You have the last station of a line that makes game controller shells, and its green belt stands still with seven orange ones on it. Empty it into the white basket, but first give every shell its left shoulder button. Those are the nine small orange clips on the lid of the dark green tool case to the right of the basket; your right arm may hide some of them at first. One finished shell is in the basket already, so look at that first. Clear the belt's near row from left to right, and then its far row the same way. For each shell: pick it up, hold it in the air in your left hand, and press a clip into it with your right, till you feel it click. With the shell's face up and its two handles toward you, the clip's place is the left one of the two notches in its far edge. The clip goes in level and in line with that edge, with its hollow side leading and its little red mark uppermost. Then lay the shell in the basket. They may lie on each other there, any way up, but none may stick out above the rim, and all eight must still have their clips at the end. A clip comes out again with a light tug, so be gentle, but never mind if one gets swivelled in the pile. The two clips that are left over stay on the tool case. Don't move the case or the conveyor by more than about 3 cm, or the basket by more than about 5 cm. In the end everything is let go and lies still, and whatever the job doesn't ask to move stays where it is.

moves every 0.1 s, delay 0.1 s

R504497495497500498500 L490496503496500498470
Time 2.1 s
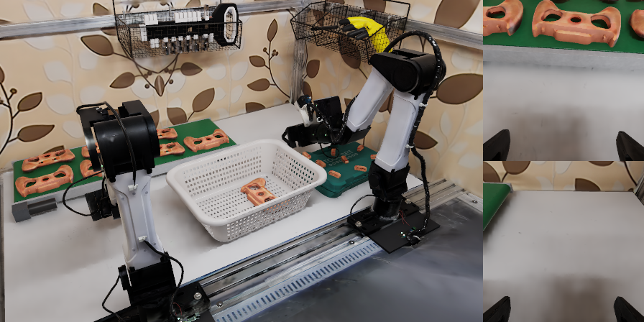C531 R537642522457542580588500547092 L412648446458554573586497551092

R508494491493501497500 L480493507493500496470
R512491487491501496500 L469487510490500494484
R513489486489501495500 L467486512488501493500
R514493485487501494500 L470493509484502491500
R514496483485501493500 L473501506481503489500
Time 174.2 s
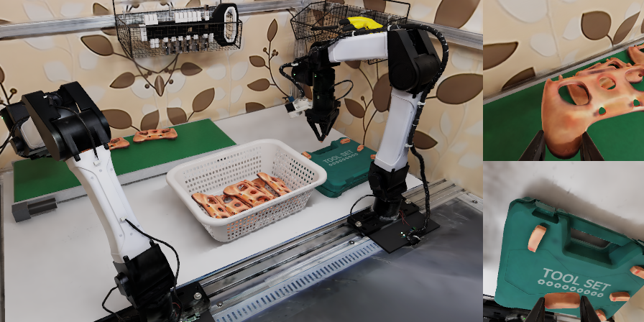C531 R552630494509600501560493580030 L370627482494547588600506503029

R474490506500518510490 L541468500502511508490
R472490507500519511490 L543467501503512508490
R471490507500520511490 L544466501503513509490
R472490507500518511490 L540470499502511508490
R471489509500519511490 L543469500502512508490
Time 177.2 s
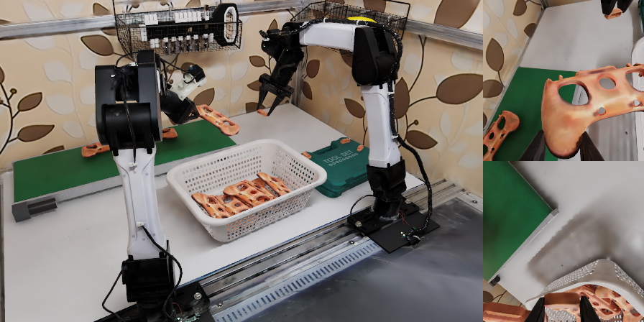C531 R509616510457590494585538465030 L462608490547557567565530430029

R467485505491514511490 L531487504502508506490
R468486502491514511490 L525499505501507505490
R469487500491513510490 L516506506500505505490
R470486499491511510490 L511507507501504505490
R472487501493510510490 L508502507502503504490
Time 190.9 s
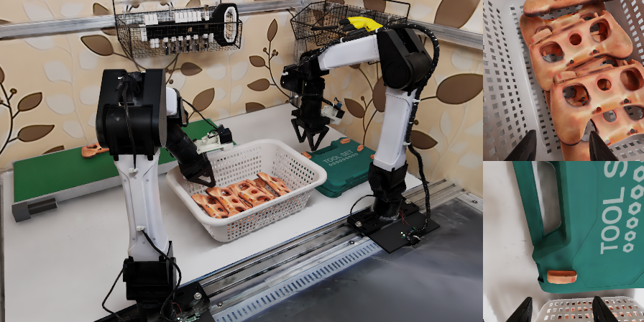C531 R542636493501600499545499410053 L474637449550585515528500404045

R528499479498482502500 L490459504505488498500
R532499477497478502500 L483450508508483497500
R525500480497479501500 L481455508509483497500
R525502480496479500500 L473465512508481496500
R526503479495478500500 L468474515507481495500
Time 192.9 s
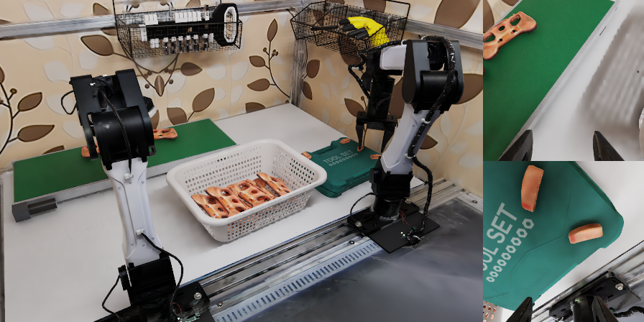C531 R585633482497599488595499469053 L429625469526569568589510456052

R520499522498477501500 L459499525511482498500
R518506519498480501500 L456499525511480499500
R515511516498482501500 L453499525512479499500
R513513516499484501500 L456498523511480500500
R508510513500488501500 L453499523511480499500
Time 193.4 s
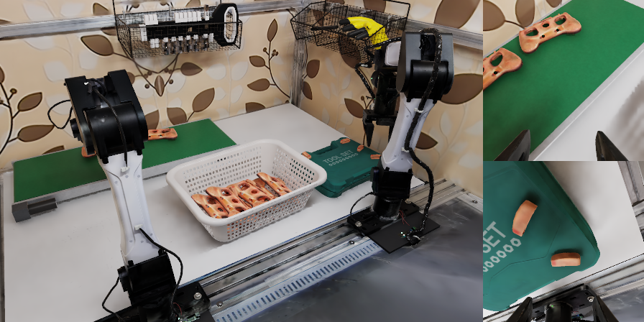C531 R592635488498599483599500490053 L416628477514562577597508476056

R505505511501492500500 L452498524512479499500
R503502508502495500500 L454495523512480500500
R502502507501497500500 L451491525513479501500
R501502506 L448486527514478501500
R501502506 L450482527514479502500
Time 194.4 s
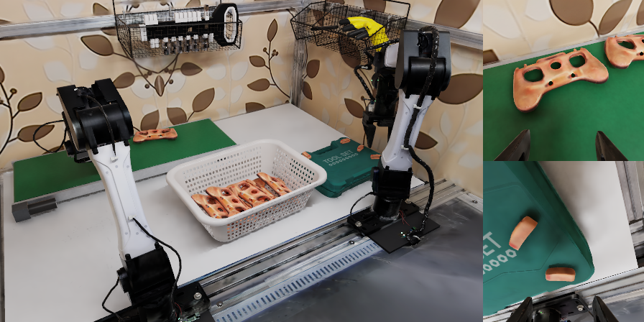C531 R594636491499599484600501499053 L390638490484553583598501519056

L472487514510488503500
L476488513510490503500
L479489511509491503500
L481488510509492504500
L482487510508493504500
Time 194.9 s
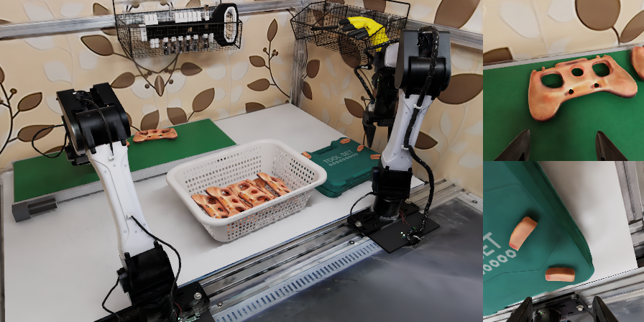C531 R594636491499599484600501499053 L385641493476551583596499528056

L483487511508493504500
L483487512508494504500
L485487510508495504500
L487486508507496504500
L490484506507496504500
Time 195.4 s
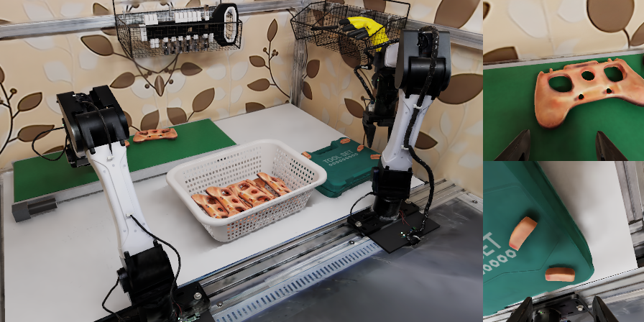C531 R594636491499599484600501499053 L382643494473550582595498532056

L490482506507497504500
L490482506507497504500
L490483506507497504500
L492484506506497504500
L494488504505498503500
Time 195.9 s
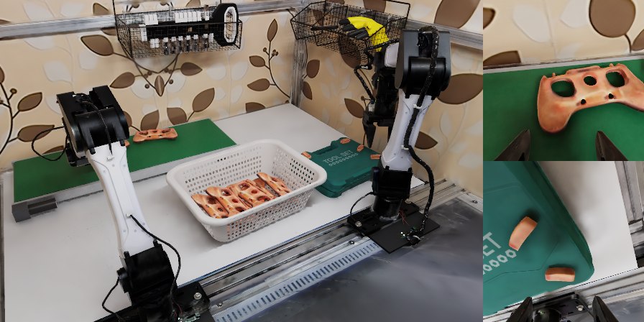C531 R594636491499599484600501499053 L381641495471547583594499534056

L496494502503499502500
L498498501
hold
L500503499
L500503499
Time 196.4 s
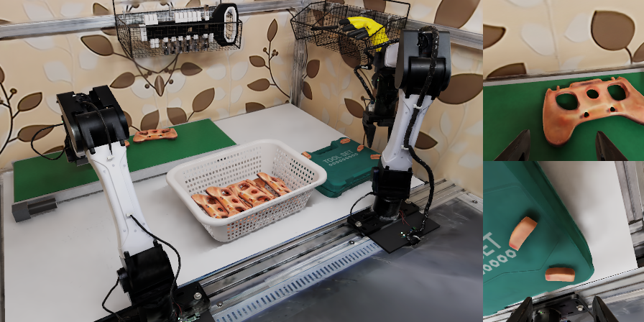C531 R594636491499599484600501499053 L380638496468543585594500535056

L500502499
L500502499
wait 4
R498507500500505500500 L497509501
R497513500500509500500 L495515503
R496517500500511500500 L494518504
R497516499499509500500 L496510503
R497513499500506500500 L497503504
R498511499501504501500 L497497506503501502500
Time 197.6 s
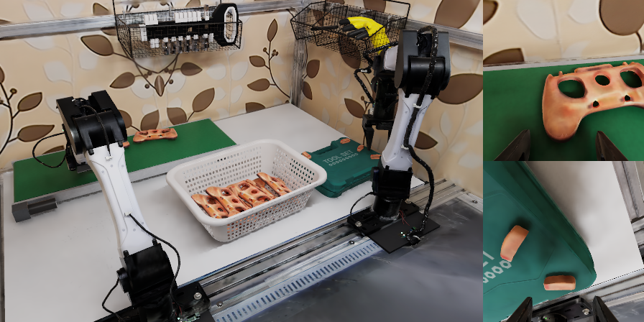C531 R594639491499599484600499491053 L379646496469546583593499536056

R498511498500503501500 L496498507503501502500
R498511498 L497502507
R497510498 L498505506
R497511497500502501500 L498504506
R497510497 L499502505
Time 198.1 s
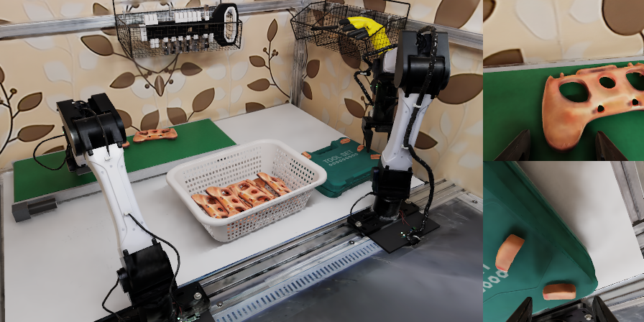C531 R594641492499599485599499489053 L377648498468545584593499536056

R497508498 L500500503
R497506498 L501499502
R497506497
R497506497
R497505497
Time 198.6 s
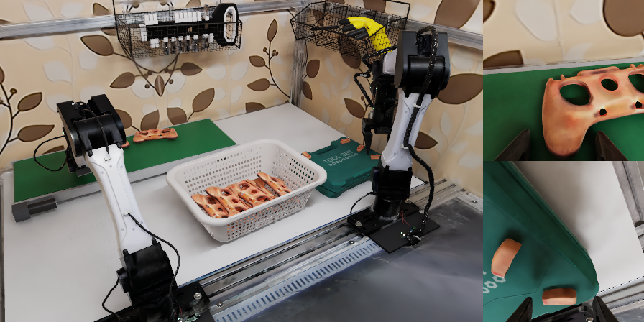C531 R594643491499599485599499488053 L377648499468544584593500535056

R498502499
hold
hold
hold
hold
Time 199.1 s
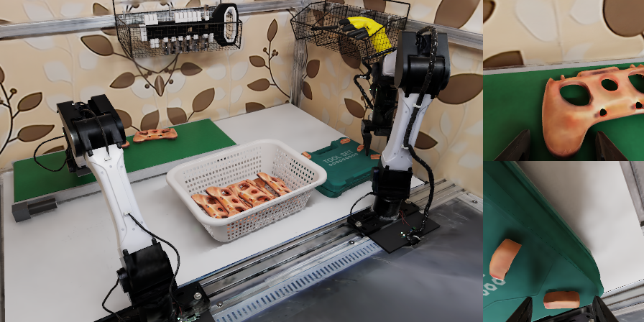C531 R593644491498599484599500487053 L377648499468543584593500535056

R500500500500500500460 L501500501500500500485
R500500499500500500460 L501501501500500500485
R500500500500500500466 L501501501500500500485
R500500500500500500470 L501501500500500500492
R500500500500500500470 L501501500500500500489
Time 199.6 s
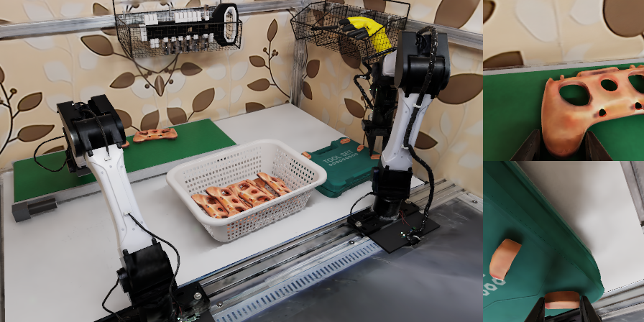C531 R593644491498599484599500487030 L377648499468543584593500535036

R500500500500500500470 L501501500500500500492
L501501500500500500488
L500501500499500500490
L500501499499500500472
L500501499499500500472
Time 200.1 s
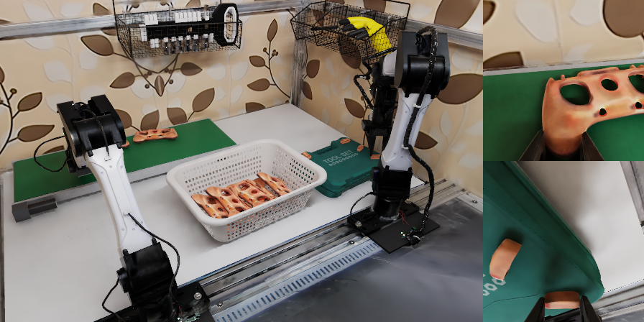C531 R593644491498599484599500487030 L377648499468543584594500535028

R499489500502502501490 L500487499499500500472
R499477500504503502490 L500472499
R489466501510506506490 L505453499499503501490
R480458503515508508490 L510435498500505502490
R471463503516509510490 L522430498501509504490
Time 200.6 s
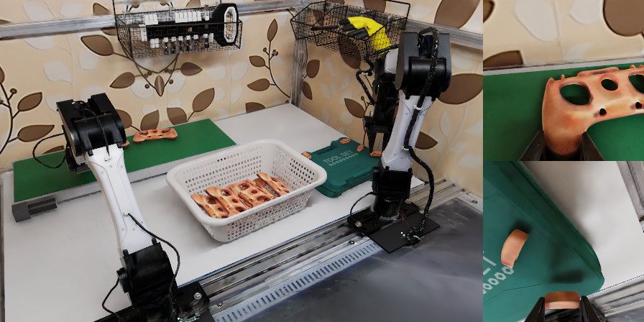C531 R592639491495599489599503483030 L377646499469546583594500535028

R467472502514509511490 L532432498503512506490
R464481503512508511490 L540446497502514507490
R463487502511509511490 L549464496500515506490
R461491503512509511490 L553477493498516505490
R461491506513510511490 L553481491498515505490
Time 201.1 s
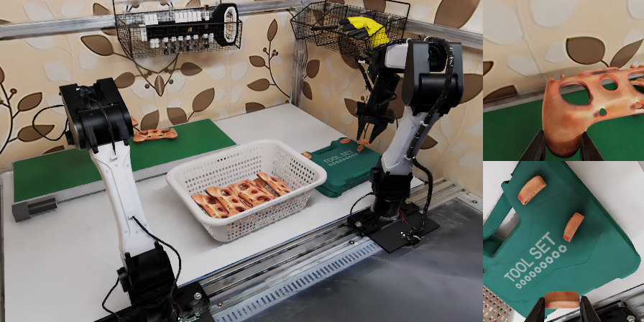C531 R580631490483598507595518476030 L387626499477541588597506522028

R459489510513511512490 L551478491499515505490
R457487514513511513490 L551474491500515506490
R456487516513511513490 L551473491501515507490
R455485518512511513490 L552475490501515507490
R455483521511511513490 L552478490501515506490
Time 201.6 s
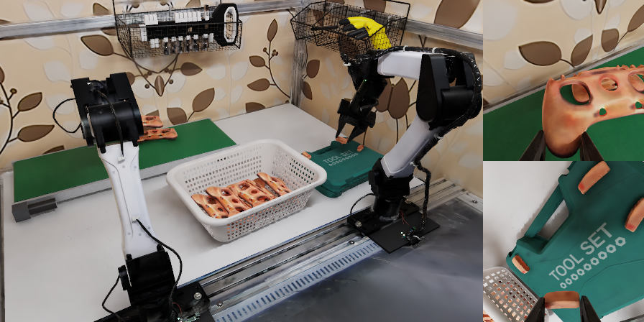C531 R564629490472594520590533471030 L406622498491542590599512504028

R455480523510511513490 L551479490500515506490
R456479525508510511490 L550479489500514506490
R457477527506509510490 L550479489500514506490
R457474530505508510490 L551480488500514506490
R457471532505507509490 L550481488500514506490
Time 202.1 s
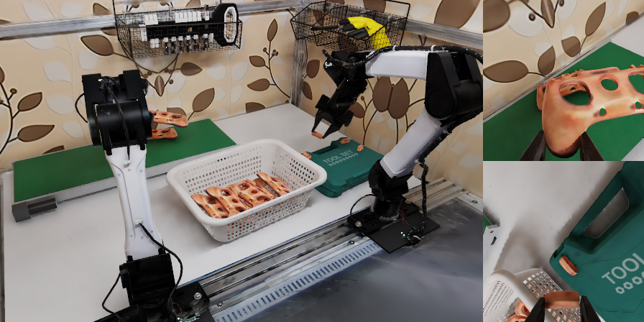C531 R547626494463590524583544466030 L425617497504542591597520486028

R457471531504506508490 L550483487500514506490
R456472530502505507490 L549483486500514505490
R469477523503504505490 L534486487500510504490
R469478521500503504490 L534486487499510504490
R467479519498502504490 L537486487499511504490
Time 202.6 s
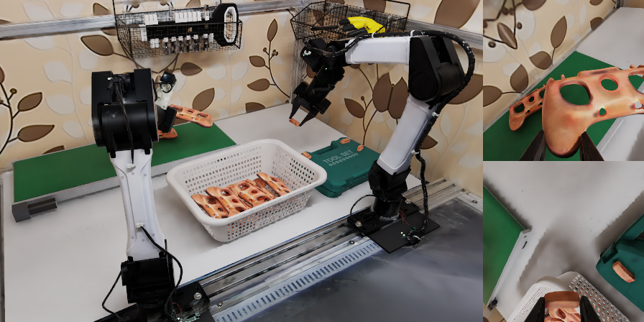C531 R533620502458588523578548460030 L442613496516543589592526470028

R459477521495500504490 L544483487499513505490
R458480518492499503490 L550479487500515505490
R459481515489499502490 L550475488502515506490
R459483512488499502490 L548471489503514506490
R461485508490499501490 L547471490503514506490
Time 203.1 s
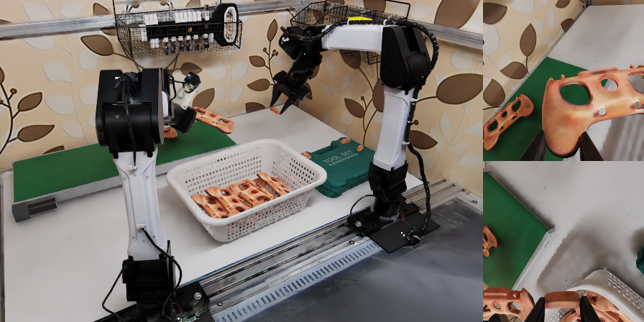C531 R518614511456589515577546455030 L459613494528547584584530455028

R464487504493499500490 L544473491502513505490
R469488502495499500490 L538476491502511505490
R475490502497500500490 L531481491502509504490
R479492499 L523489494501507503490
R482494496 L517494498500506502490
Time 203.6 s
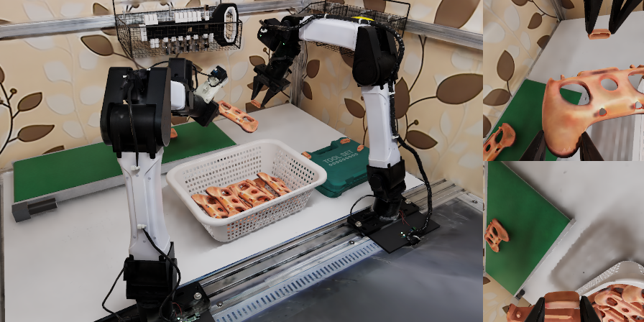C531 R505611514456589507577542452030 L475608493538548579574536443028

R483494494 L512496501501504502490
R484494496 L511499502500504502490
R486494499 L511503501499504501490
R487495501 L511502501500504501490
R487495501 L510500501500503501490
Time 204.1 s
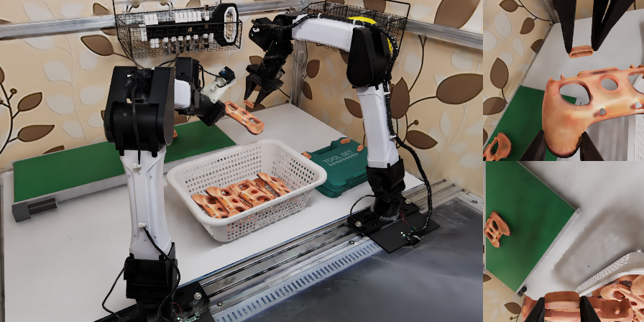C531 R500610511455589505577541451030 L479609495540549577570538440028

R488495501 L511499501500504501490
R489495501 L510497501501503500490
R492496502 L507496500
R494496503 L505496498
R496496504 L504495498
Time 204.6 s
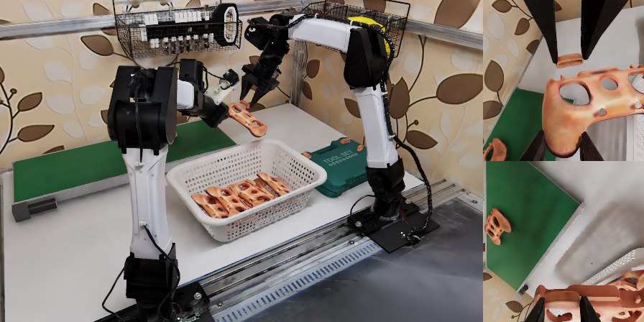C531 R497609510455589504577541451030 L481611495542550576568539438028

R496496505503500500490 L504495498
R495496505503499500490 L504495498
R495496505503499500490 L504495498
R496498504 L503495498
R499499501 L503495499
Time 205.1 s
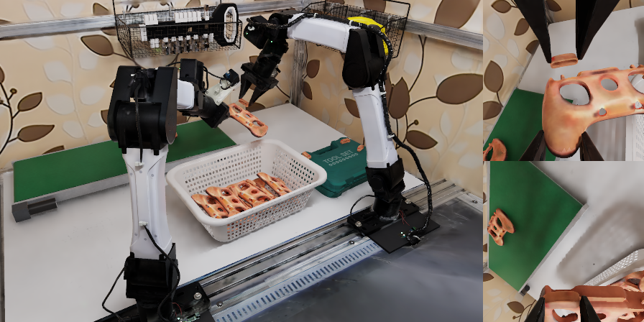C531 R496608511455589505577542451030 L482611495542550576568539438028

L502495499
L501496499
L500496499
L500496500
L499496500
L499496500
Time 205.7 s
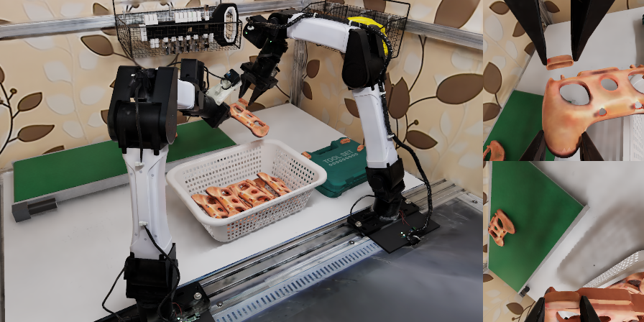C531 R496608511455589506577542452030 L483610495543549576567538437028

L499496500
L499496500
L499496500
L499496500
L499497500
L499497499
L499498499
L500498499
hold
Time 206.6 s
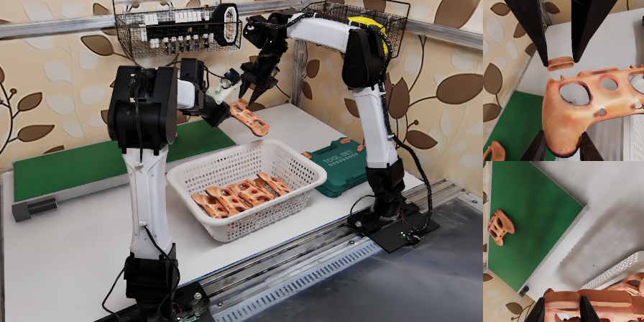C531 R496608511455589506577542452030 L483610495543549576567539437028

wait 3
R499501498499500500490
R498503497497500500490
R497503494
R496502493
R494500487497500500490 L500499501
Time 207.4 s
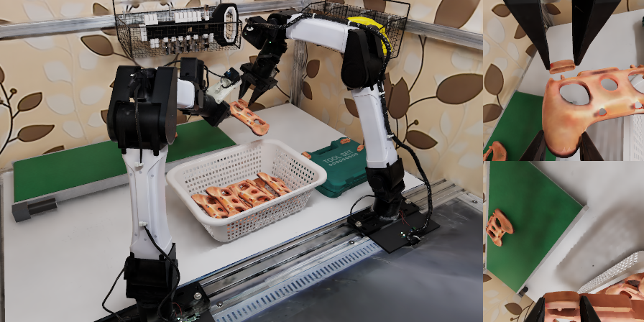C531 R496609511456590505578541452030 L483609495543549576567539437028

R492499483496499501490 L501498502501500500490
R488498473491496503490 L504491505504501499490
R483497462487493506490 L508485508507502499490
R482496459486492507490 L509484509508502499490
R477494446482489509490 L512477512511502498490
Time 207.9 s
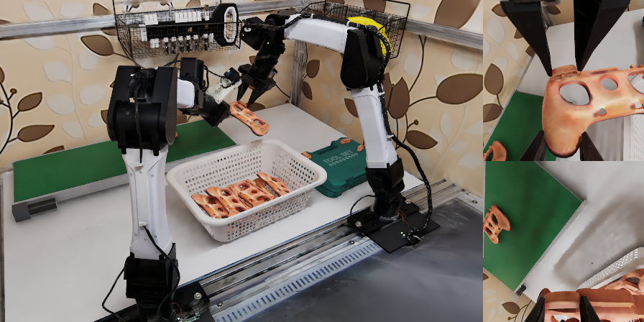C531 R495609509457590504578540452030 L483609495543549576567539437028

R473491432477486511490 L515470515514503497490
R473491431477485511490 L515469515515503497490
R475491436478486511490 L515470515515503497490
R475490437478486511490 L515470515515503497490
R475490437478486511490 L515470515515503497490
R475490437478486511490 L515470515515503497490
R480493451483490509490 L512476512512503498490
R484495462487492507490 L510481510509502498490
R486496470489494506490 L508485508507502498490
R487497471490494506490 L508486508507502498490
R489497477492496505490 L506489506505501499490
R492498481493497504490 L505491505504501499490
R494499485494498503490 L504493504503501499490
R495499488496499502490 L504495503
R496500490496500502490 L503496503502501499490
R497500493497501502490 L502497502
R498500496498501501490 L502499501501501500490
R500501498499502501490 L501500501500500500490
R500501500500502500490 L501501500
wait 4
R500500499500502501528
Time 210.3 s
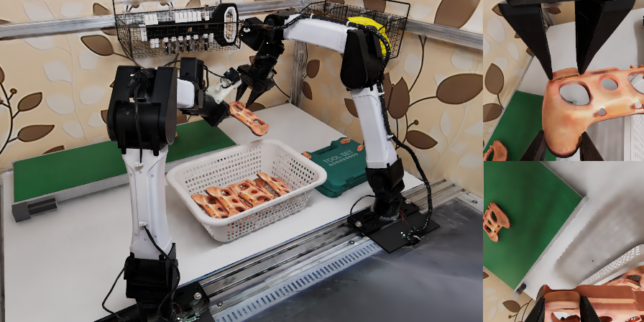C531 R494609508456590503578540452030 L482609495543549576567539437028

R500500499500501501528
R500499499500501501525
R501495501
R501495500
R501495500
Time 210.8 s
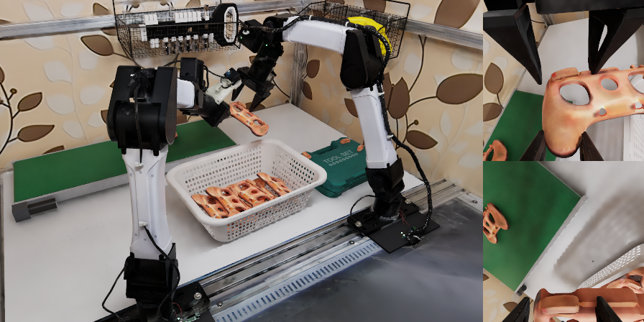C531 R494611508457590503578539451057 L482609495542549576567539437028

R501495500
R510493508500501499500
R519492515499503498500
R532499512498507494500 L497504490498501499490
R542508507496510491500 L494508480496501499490
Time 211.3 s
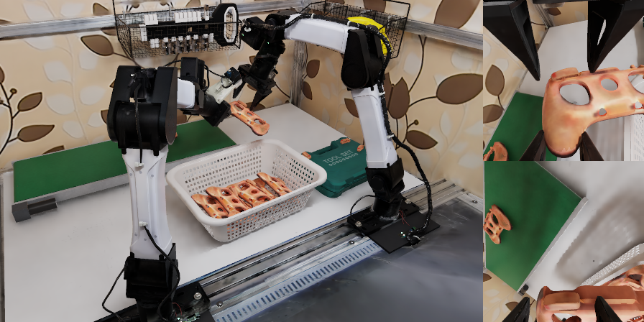C531 R495608509456590505576540449057 L483609495543548576567540437028

R540514498495510489500 L493510476495501498490
R540516491495511489500 L497513469492503497490
R538517488496511489500 L498518464489503496490
R539520487496513488500 L498524459485504495490
R537520489497513489495 L498529456482504495490
